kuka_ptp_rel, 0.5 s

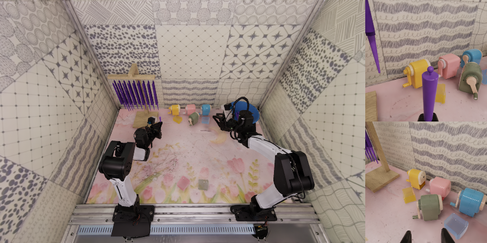R joints 10 92 57 20 -30 -5, 457 -140 227, 74 63 -24, 64 -77 -7, 27. L joints -7 107 38 65 20 1, 464 197 152, 90 -44 -5, -44 -90 2, 5. Camera -119 61 881, 63 0 -77, 0 -100 0

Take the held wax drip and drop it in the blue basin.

R: PTP_REL {A1 12.07, A2 4.89, A3 -1.13, A4 14.34, A5 1.41, A6 2.31}
R: GRIP(27.9)
L: PTP_REL {A1 -12.20, A2 2.01, A3 9.98, A4 -8.47, A5 8.31, A6 -0.18}
L: GRIP(0.0)
